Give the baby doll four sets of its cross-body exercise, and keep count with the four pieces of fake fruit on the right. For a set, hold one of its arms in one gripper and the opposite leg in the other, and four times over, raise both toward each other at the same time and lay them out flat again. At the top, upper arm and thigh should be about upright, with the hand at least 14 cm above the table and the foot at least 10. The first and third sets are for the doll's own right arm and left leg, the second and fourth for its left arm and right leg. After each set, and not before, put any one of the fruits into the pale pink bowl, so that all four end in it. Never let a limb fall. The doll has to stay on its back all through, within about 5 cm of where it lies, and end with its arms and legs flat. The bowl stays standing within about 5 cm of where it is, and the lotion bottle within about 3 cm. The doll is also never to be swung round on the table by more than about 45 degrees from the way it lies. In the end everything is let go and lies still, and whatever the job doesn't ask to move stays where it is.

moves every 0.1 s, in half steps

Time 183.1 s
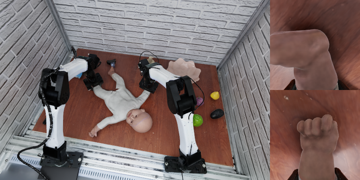C556 R524704387505598517587503451041 L440705390507600502584493553049

R498506490 L502500495
R498506490 L502500495
R498506490 L502500495
R500506489 L500500496
R500506489 L500500496
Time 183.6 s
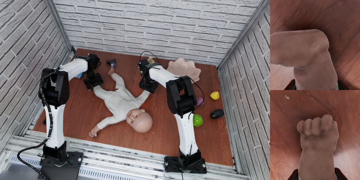C556 R523705387505598517587504451041 L440705390507600502585493551049

R500504489 L500500496
R500502489 L500500496
R500500489 L500500496
R500500489 L500500496
R500500491 L498500496
R500500491
R500500491
R500500491
R500500491
R500500491
R504492500504500494500 L496494500502498504500
R508484507510500489500 L492488501502498505500
R510468513522500481500 L488472503508498512500
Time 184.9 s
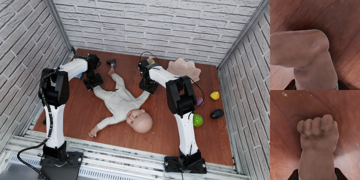C556 R523706386505599516587504452041 L440705390508600501585493552049

R511448519536500473500 L486458504513498514500
R512424517548502465500 L486440504517498519500
R514406518557504461500 L489422500521500523500
R518396520564508458500 L498410495524500524500
R524390529572512455500 L507406486523500522500
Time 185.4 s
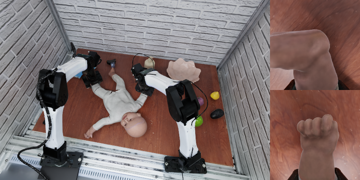C556 R519698381515593533591501458041 L438697391497600509585497552049

R526390528575514453500 L515410480521500523500
R522388525576514455500 L517418475521500521500
R516390517576514455500 L525426472520500520500
R513392510576514455500 L529432467520500520500
R508398503578514454500 L533440466520500520500
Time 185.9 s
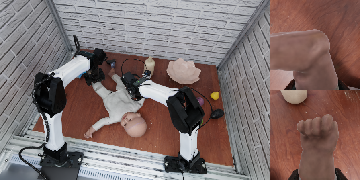C556 R517687377532573560590496458041 L442684387485597520586503551049

R504402498576514455500 L535448465520498520500
R500410496575512458500 L533458466519498518500
R497418493573512458500 L532466468519498518500
R497434493565510464500 L527476473517498514500
R497446493557510470500 L524482476516498511500
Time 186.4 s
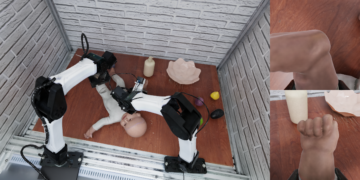C556 R513680370543545579589492456041 L449678381474592529585507552049

R504464505538510481500 L513492485511500504500
R513478514522512490500 L506498493504500498500
R519490529503510503500 L494506507499500492500
R523498538489510509500 L487512515494500487500
R526506548475508518500 L480522524490502483500
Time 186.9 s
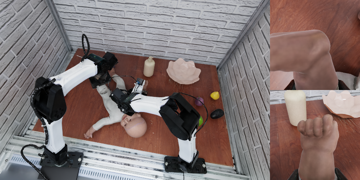C556 R514681371544545577588493454041 L449678381476593528585506553049

R527512551467506524500 L473528532487502482500
R528520553464504527500 L471536539486504482500
R526524554464502527500 L472544541486506482500
R524530553465502524500 L480552538487508482500
R524536553465502524500 L483558536488510483500
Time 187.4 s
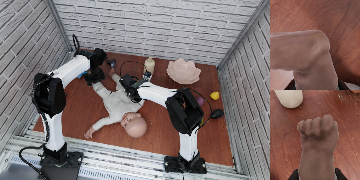C556 R518688377533575558588497453041 L442685386487598516583501555049

R521542547465502524500 L490562531490510483500
R518544545466500526500 L494566527490508483500
R513546538466498526500 L502568519490508483500
R508546533465498524500 L508568514487508482500
R507544530467498524500 L512566508487506482500
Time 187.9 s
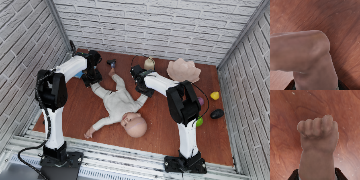C556 R521699380516594531588501452041 L438697390497600508584498554049

R507540525469498523500 L516562502487506482500
R511530530475500518500 L517548499490506483500
R513522534482500513500 L516538497491506484500
R518502545500502500500 L512518497496504491500
R524486553517504490500 L506504499503504497500
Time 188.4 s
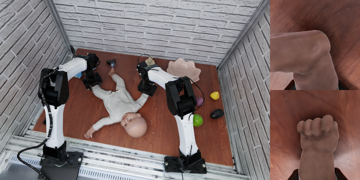C556 R520706381501599510589504454041 L438704390505600501584495554049

R529464559536506477500 L503482501509504505500
R532446562550508469500 L499468503513504510500
R533426560563508459500 L501448502517504514500
R533404555574510454500 L502430499522504519500
R532390547577512452500 L506414495525504522500
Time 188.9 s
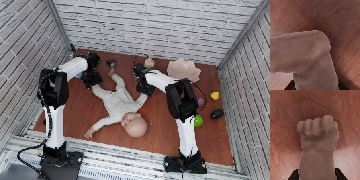C556 R520702381509597524590502457041 L438702390501600505585497553049

R531386539577514452500 L510408489524504520500
R526386530576514455500 L516412482522502521500
R521388523576516455500 L521416478522502519500
R517390514576516455500 L527424473522502519500
R513392510576514455500 L532428468521502517500
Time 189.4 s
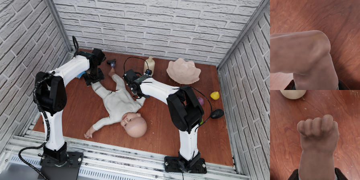C556 R517689378529578555591496458041 L441687388486597518585503552049

R508398503577514457500 L535438465519502518500
R502402499577514457500 L536448464519500518500
R500412496575512458500 L536458464518500516500
R495418494573512458500 L535466465520500515500
R497434493566510466500 L531476471516500512500
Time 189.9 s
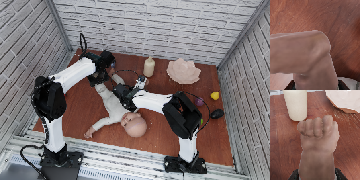C556 R514681372542550576589492456041 L448678382475593528585507552049

R497446493557510470500 L526484475514498511500
R504464505538512483500 L515494485508498503500
R511478515523512492500 L507500492503498497500
R519490529503510503500 L497508503498500490500
R523498538488508512500 L490516513493500485500
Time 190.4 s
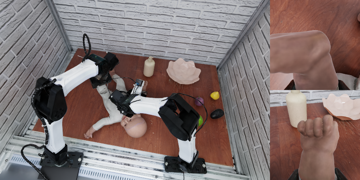C556 R513680370545541580589492454041 L450677381473592530585508552049

R525508546474508520500 L481524522489502481500
R527514551468506525500 L474532531487502480500
R526520552464504527500 L472540536487504480500
R526524552464502527500 L474546540486506482500
R523532551464502527500 L480554538488508483500
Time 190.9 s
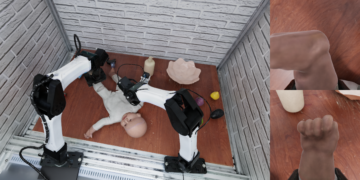C556 R517687376536569563589496454041 L443683385485597519583502555049

R523540551464504527500 L486560537488510483500
R522546549464504527500 L490568531488510483500
R522548549466502526500 L494572527487510482500
R514528542481500517500 L504552518492508486500
R510524537482498514500 L509548511493508485500
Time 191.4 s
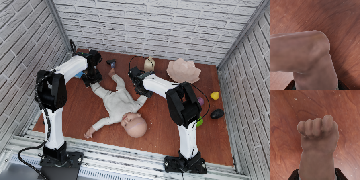C556 R521697380522590539588499453041 L438695390495599510584499555049

R511522534484500514500 L512542508494508487500
R510522533484500514500 L511542506494506487500
R509522531486502513500 L512544503492506488500
R509518531489502509500 L513540501494506487500
R511514530491502509500 L515534500495504489500
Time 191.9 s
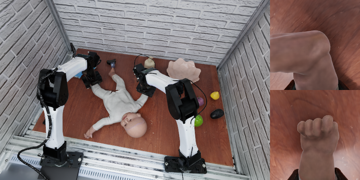C556 R521703380510597523588501453041 L437701390500600505584497554049

R512512532494502507500 L514530498495504489500
R515506533497504503500 L514526498496504491500
R514506536499504503500 L514526498496504491500
R515506537497504503500 L514526498495504489500
R517506538499504503500 L514526496495504489500
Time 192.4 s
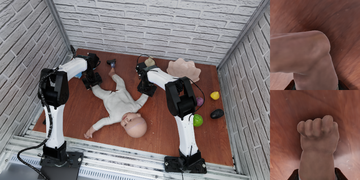C556 R520706380503599512589503454041 L438704390504600502584496554049

R517502538504506500500 L514520498496504491500
R517498538509506496500 L513514499499504494500
R517496538513506494500 L513510499500506496500
R517494538513506494500 L513508499500504496500
R517494538513506494500 L513508499500504496500
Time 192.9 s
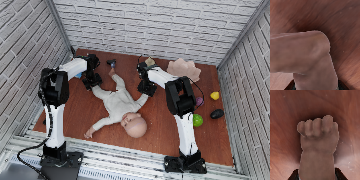C556 R520707380501600509589503454041 L438705390505600501584495554049

R517494538513506494500 L513508499500504496500
R516494537515506493500 L511508500500504496500
R516494537515508493500 L511506500500504496500
R516494535515508493500 L511504500
R516494535515508493500 L509502500
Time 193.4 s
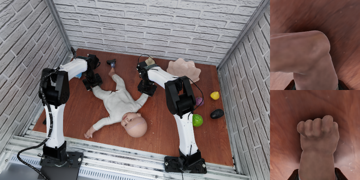C556 R520707381501600508589503455041 L438706390506600501584495554049

R518496529512508492500 L508500499
R516496526512506492500 L506498499
R511498519508504494500 L506498499
R506500513505502498500 L503496503
R503500507 L502496504
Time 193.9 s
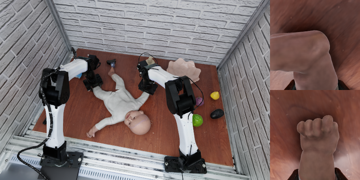C556 R522706384505599513588502452041 L439707389507600500585494552049

L500496504
L500496504
L499496503
L500496504
L499496503
L499496503
L499496503
L499496503
L499496503
L499496503
R498500501500500500518 L499496503503500501520
R498500501500500500518 L499496503503500501520
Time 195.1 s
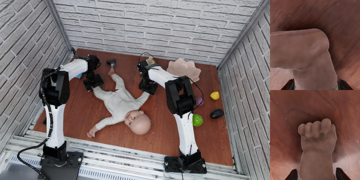C556 R524706386507599515587502451053 L440707389508600499585493552062

R495498498499498503512 L497496503503500501512
R478500481494494507500 L486498508504498505500
R472502475493494508500 L483498510504496505500
R472502475493494508500 L484498509504498505500
R479476468492494506510 L484478503504498505510
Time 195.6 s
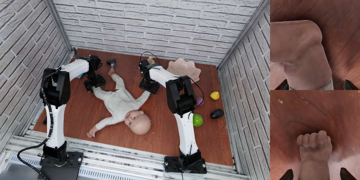C556 R524706387507598517587502451061 L442707388509600499586493551070

R492452462494496505510 L483458497503498503510
R501426469495500502505 L484440494503498503506
R505400476 L487428495
R511392484503504501500 L491424500
R516394486506508499500 L492426501503502501500
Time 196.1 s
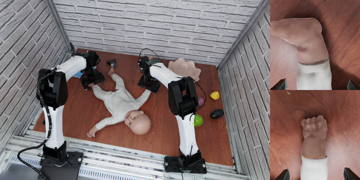C556 R524696384506599514588502452068 L440697388508600501585492552078

R538414481505512496500 L494430501506512499500
R555430480506516493500 L495434498508520499500
R573448478507518490500 L498444486512530497500
R586460472509520490500 L501452478515536495500
R597472467510522487500 L503466463517538494500
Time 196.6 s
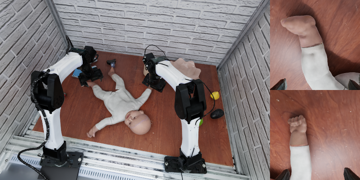C556 R532688379509598515585500447068 L440687386509599505591489541078

R595474473512522488500 L507478457519540494500
R589476478514520487505 L512488459521542493500
R588476482515520489505 L516490462522542490500
R588480480517520488505 L519490465524544489500
R590480480517520488500 L522492466526544489500
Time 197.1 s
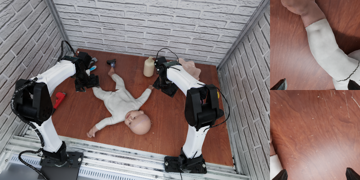C556 R548687372517597516578496438074 L439685374513598511597485520078

R589482478517518488500 L524492465526546489500
R588480480517518488500 L526494464526546489500
R588482480517518488500 L526494464526546490495
R588482480516516486500 L525494463526546490495
R587482479514516487506 L525494463526546489500
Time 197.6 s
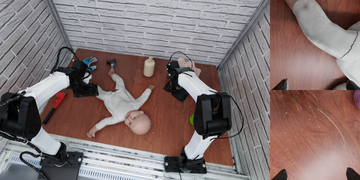C556 R563686366524595519570496429076 L440684363521596518598480495073

R587482479514516487506 L525494463526546489500
R589484478513516485506 L526494460526546489500
R588486476513514485500 L526494460526546489500
R588486476513514485500 L526494460526546489500
R588484476513514485500 L526494460526546489500
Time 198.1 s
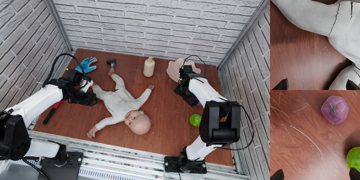C556 R579686361531593520562496422083 L441684352529593523593478471073

R586482477515514485500 L527496457524546489500
R586484477515514485500 L526496455524546489500
R586484477513514485500 L526494455524546489500
R588484476512514484500 L526496455523548488500
R586484477512514484500 L527496453523548488500
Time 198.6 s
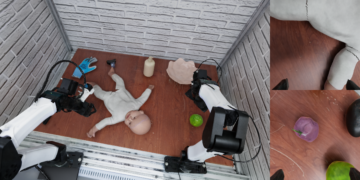C556 R594686355538590521554496416083 L442684342538589526583479448073

R585486475512514484500 L526496451523548488500
R585484475512514484500 L524496452523546488500
R586486472512514484500 L524496452523546488500
R562484481511510486500 L520498467516536491500
R556484484511508486500 L518498468514534492500
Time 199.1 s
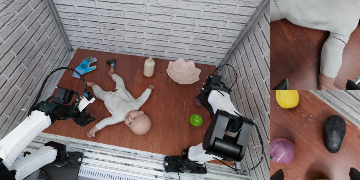C556 R607686350544588520546497411083 L444684333547584527570483430073

R553484487511508486500 L518500468512532492500
R554486484510510487500 L517502464511532491500
R543486489509508490500 L516502471507526492500
R535486491509506490500 L516500477506524493500
R533490490509506490500 L513500481506520493500
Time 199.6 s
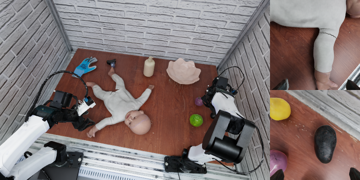C556 R615686348548585520543497410083 L445683328552582525559487420073

R534492487509506490500 L513500481506520493500
R530490489509506490500 L513500479505518491500
R529488491509506490500 L512500482505518491500
R527486492509506491500 L512502484503516492500
R528488490509506491500 L511502484503516492500
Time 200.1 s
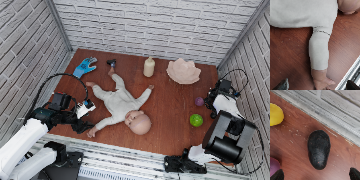C556 R619687346550584520540498409083 L445683325554581524553489416073

R526488490507506492500 L511502486503514492500
R519488494507504492500 L510500489503512492500
R513486499507502492500 L512500492501510493500
R511486500506502493500 L511500495501508493500
R510488498506502495500 L510500498501508493500
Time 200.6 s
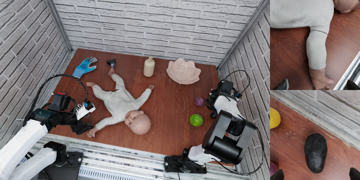C556 R620687345551584520540498408083 L445683324555580523550490414073

R510486498506504495500 L510500498501508493500
R510488498506504495500 L508500499500506496500
R506492499 L507500501
R504498498 L505498502
L503498503
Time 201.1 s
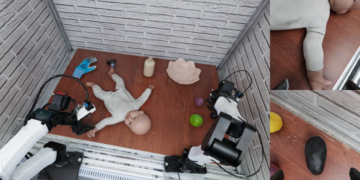C556 R621686345553582522539500408083 L446684324558579521548488413073

hold
hold
hold
hold
hold
R509514509
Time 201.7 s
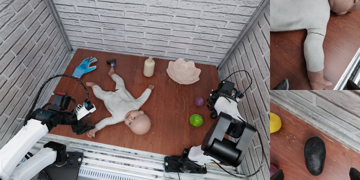C556 R621686345553582522539499408083 L447683324558579521548488413073

R519530518500504500500
R521552517498506501500
R519568513496506502500
R517566510
R517556510502504499500
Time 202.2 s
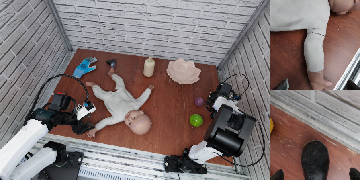C556 R624694346554582519536498407083 L447683324558579521548488413073

R516546511
R511530510
R509526509
R508528507
R503534503
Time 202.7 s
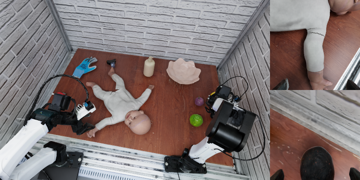C556 R626699348555581520535500406083 L447683324558579521548488413073

R502536499
R503534501
R504532500
R503530501
R500526500
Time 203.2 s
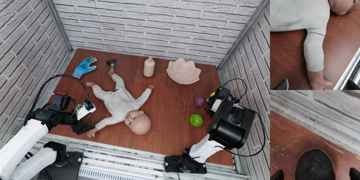C556 R627702347556581520534500406083 L447683324558579521548488413073

R499520503
R496518502
R496518500495498504500
R496520500495498504500
R496520500495498504500
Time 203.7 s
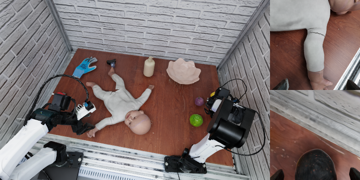C556 R628703347556581520534500406083 L447683324558579521548489413073

R496516500
R498506501
hold
hold
hold
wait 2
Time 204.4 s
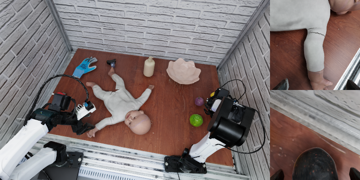C556 R627705347554582519534499406083 L447683324558579521548489413073

R499500503500500500494
R501500502500500500494
R501500502500500500488
R501500502500500500488
R501498502500500500488
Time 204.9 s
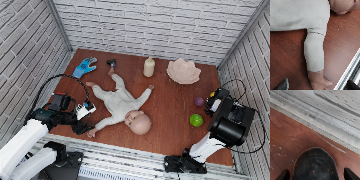C556 R627705347554582519534499406066 L447683324558579521548489413073

R501498502500500500488
R501498502500500500488
R501498502500500500488
R501498502500500500488
R501498502500500500488
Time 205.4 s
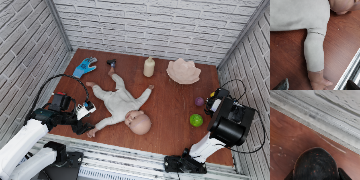C556 R627705347554582519534499406049 L447683324558579521548489413073

R501498502500500500488
R500498500500500500488
R499500498500500500494
R497500499500500500494
R497500499500500500494
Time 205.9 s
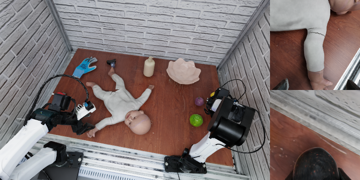C556 R627705347554582519534499406048 L447683324558579521548489413073

R499500498500500500504
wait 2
R494480492
R488460483
R489432490500498500500
R491412500502494499500
R490414522502490499500
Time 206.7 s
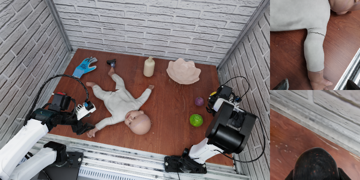C556 R627696347555581520535500406048 L447683324558579521548489413073

R483424536498486501500
R474442545496484502500
R465450555496484502500
R463460558496484502500
R465466559495486502500
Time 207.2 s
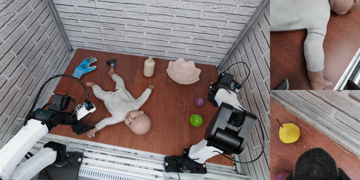C556 R623683358553581527545501410048 L447683324558579521548489413073

R467474559495488502500
R467476559495488502500
R465476559496488502500
R466476561496490502500
R467480563496490502500
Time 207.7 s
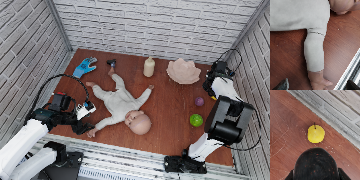C556 R616677372549581531554500416048 L447683324558579521548489413073

R468484565496490500500
R468488565497490499500
R466492566497490499500
R467494567497490499500
R467498569497490499500
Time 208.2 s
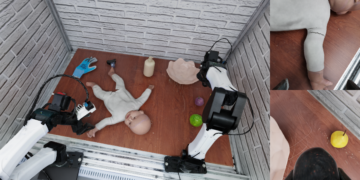C556 R609674387545582536562500421048 L447683324558579521548489413073

R467502569497490499500
R468508567497490499500
R467512567497490499500
R467516567497488499500
R465520568497488499500
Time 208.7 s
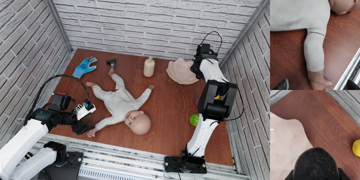C556 R603676402542582539567500426048 L447683324558579521548489413073

R465524568497486499500
R465528568497486499500
R464530566497484499500
R462532567497484499500
R462536567497484499500
